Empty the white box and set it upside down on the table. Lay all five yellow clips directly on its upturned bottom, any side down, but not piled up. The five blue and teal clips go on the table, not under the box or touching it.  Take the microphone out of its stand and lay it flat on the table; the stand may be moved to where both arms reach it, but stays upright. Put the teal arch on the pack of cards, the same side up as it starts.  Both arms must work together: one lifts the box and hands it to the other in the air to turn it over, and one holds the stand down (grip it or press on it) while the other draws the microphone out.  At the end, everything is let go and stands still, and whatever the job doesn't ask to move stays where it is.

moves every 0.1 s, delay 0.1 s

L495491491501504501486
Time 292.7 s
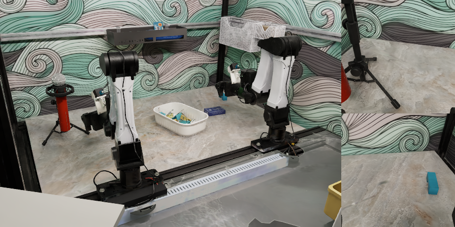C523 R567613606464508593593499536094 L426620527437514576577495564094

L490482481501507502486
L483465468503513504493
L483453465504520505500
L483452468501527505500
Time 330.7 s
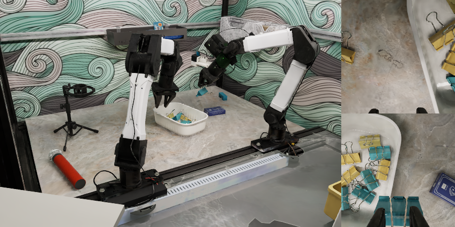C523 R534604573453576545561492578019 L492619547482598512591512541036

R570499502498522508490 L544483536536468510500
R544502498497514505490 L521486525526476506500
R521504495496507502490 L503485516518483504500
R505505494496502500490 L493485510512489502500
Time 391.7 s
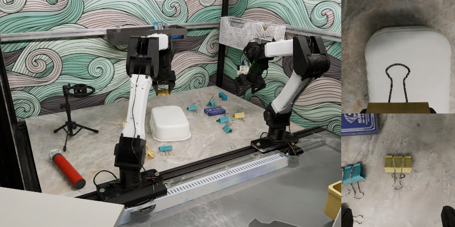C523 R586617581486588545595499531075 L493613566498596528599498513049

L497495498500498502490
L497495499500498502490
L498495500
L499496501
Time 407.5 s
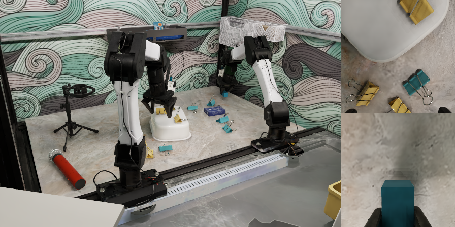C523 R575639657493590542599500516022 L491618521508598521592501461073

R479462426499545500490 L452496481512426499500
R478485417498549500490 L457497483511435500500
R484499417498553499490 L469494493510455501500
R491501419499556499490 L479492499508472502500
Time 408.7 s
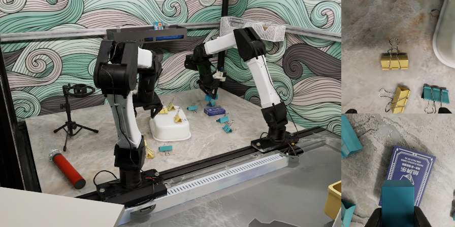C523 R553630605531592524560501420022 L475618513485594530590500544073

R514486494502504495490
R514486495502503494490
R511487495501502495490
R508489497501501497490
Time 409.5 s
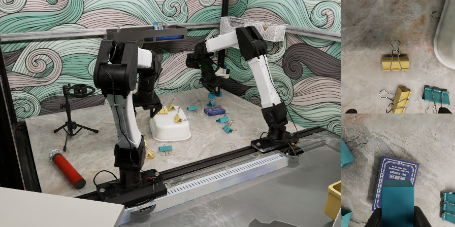C523 R557626603537590525556500417022 L475618513485594530590500544073

R498502500
R498502500
R498502500
R498502500
R498502500
R498502500
R498502500
R499502500
R499502500
R499502501
R499502501
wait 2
R501515502 L498513501498500499500
R503529503 L496527502496500499500
R506543502 L493551503493500497500
R509551501498500498490 L491568503490501496500
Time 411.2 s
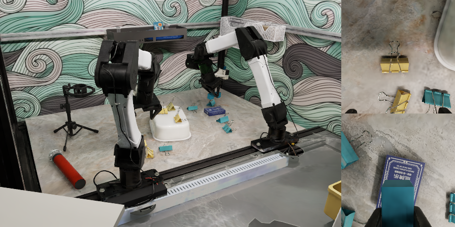C523 R556628604535590526556502417022 L474622514486595528590500544073

R507548502 L493567507493501496500
R506542502498500499490 L496558513497502497500
R504528502 L499541517502502498500
R504517501 L499531517504501499500
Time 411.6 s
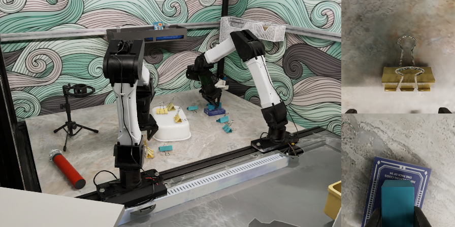C523 R557641604536590525557500418022 L472643513489598516590503544073

R505511500 L499521513504501499500
R507509498 L499516508
R507509497497500498532 L499510503
R508509496497500497532 L499507500
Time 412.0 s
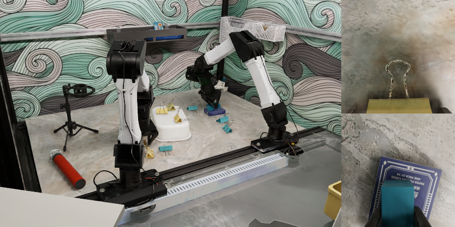C523 R556642605535590526557502418026 L472649518490597520590501543073

R507509496497500497522 L499505497
R505507496498500498500 L498505495
R503504498 L498506494
L498506494
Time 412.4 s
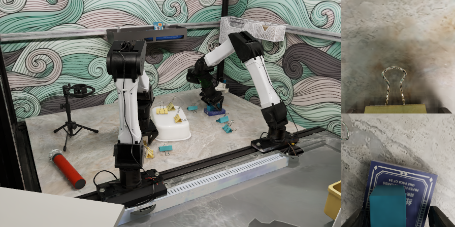C523 R558644604537590524557499418053 L472649519490597521590500543073

L499505494
L499505494
R496486497 L499505494498499500464
R491472495501500501500 L499505494498499500464
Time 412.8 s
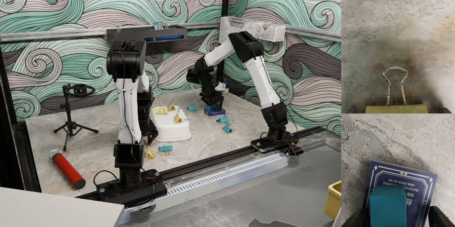C523 R558644604537590524557499418053 L471650519490597521590500543065

R491451490503490500500 L500504494498499500481
R489432487506481501500 L500504494498500500490
R495426484511461501500 L503488494499500500490
R506431483515445499500 L505473494499500500490
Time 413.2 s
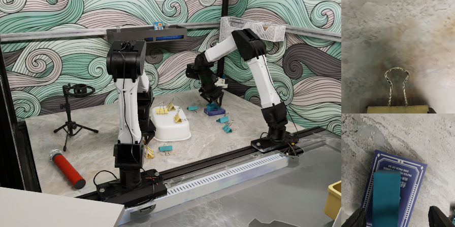C523 R556635601534590529565500424053 L471650519490597521590500543049

R513443485518435496500 L516452506500503500490
R506447495521429496500 L526433523502505500490
R498445501522427498500 L535425535503506500490
R494443502523425499500 L537427533501506500490
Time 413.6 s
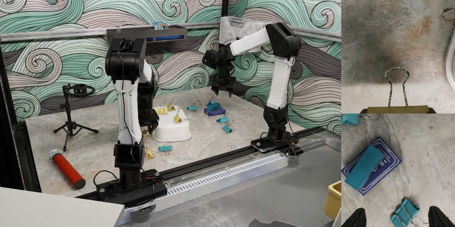C523 R565621591511585551597503475053 L476636524491597524592499538049

R491447501521432499500 L539445531497506502490
R487453497519438499500 L542460533494506503490
R482467498514455500500 L546476538494506503490
R480478498510470501500 L548483543495505503490
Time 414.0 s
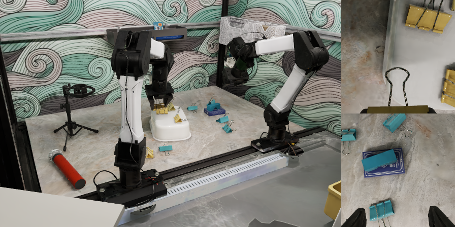C523 R569609590479577560595501532053 L492617541495596529596496529049

R481484499507482502500 L540488537497504503490
R484484501506489504500 L534490531498503503490
R487483503506494505500 L516493513498501504490
R488483503506496505500 L505494502498499504490
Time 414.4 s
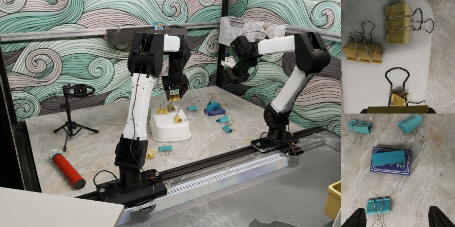C523 R567608589472577557588498547053 L505614555497596528598497522049

R490484504506497505500 L497497495498498504490
R493485503505498504500 L497497496499498503490
R496488503504500503500 L498496499
R498492502 L499496500
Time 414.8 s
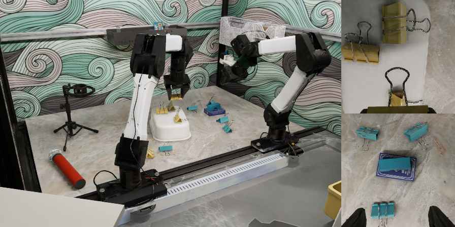C523 R565606589467574559586499550053 L507613555495597526598499521049

R499495502 L500496500
R500496502 L501497500
R501497502
R501497502
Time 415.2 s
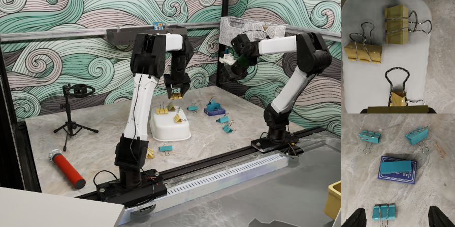C523 R564605589466573559586499551053 L506612555494596526597500522049

hold
hold
hold
R501502500
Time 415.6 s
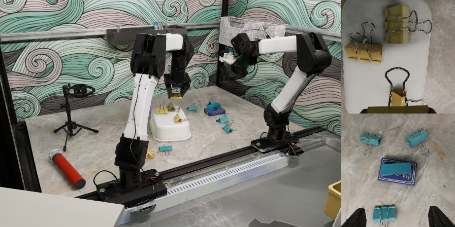C523 R564604589466572560586499551053 L506612555493596527597500523049

R501502500
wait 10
L500509501
L500518501500502500490
L500530501499503500490
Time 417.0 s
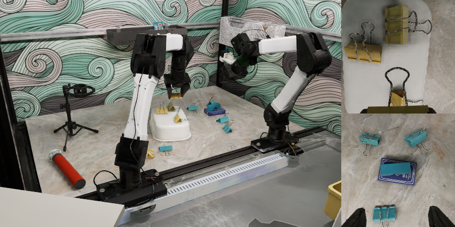C523 R564604590466572560586499550053 L507612556493596527597500523049

L499538500499504500490
L500537501500503500490
L502536503500503499490
L503531504
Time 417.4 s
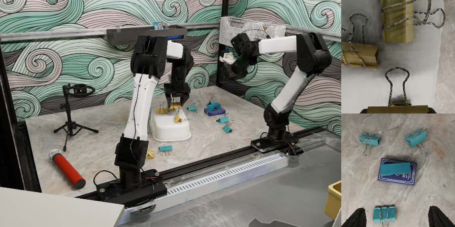C523 R564604590466572560586499550053 L506623554493597524598502521049

L502530504
L502525502
L502519501
L502512501
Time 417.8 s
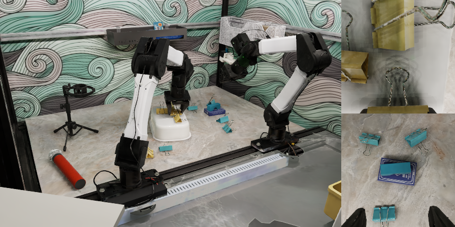C523 R564604590466572560586499550053 L507631555493597525598502520049

L501508499
L500507498
L500507496
L500507495499501500514
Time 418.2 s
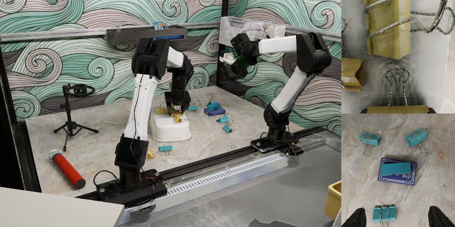C523 R564604590466572560586499550053 L507632557494596527598501520049

L499507495498501500514
L499506496499501500510
L500502498
L500502497
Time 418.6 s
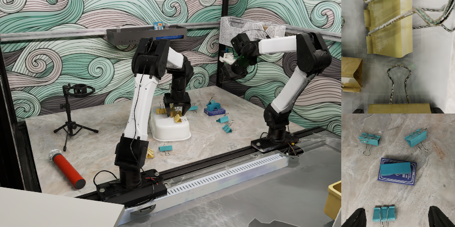C523 R564604590466572560586499550053 L507633556494596526598501519061

L500502497
L500502497
L500502497
L500489497
L500476498
L500455497500501499500
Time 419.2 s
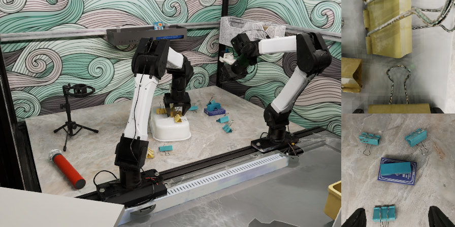C523 R564604590466573560586499550053 L507633556494596526598501519061

L499435498
L486440478502514499500
L471452455502526500500
L457471434501537500500
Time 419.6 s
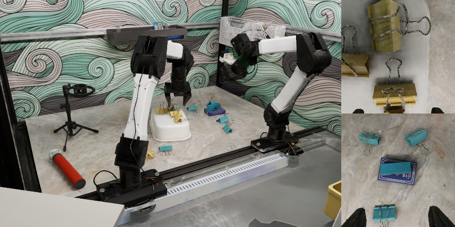C523 R564604590466573560586499550053 L506621554497596527599500512061

L455480434503544499500
L460487440505549498513
L465492443507552498513
L467494443507554497507
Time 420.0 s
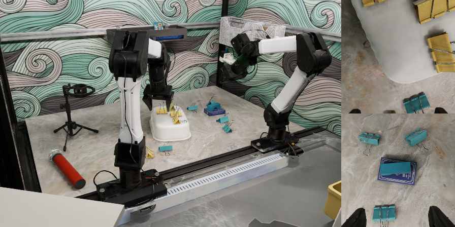C523 R564604590466573560586499550053 L491617533505597523598500481067

L467495441507555497500
L468496439507556497500
L470499435505557497500
L477499441504552497500
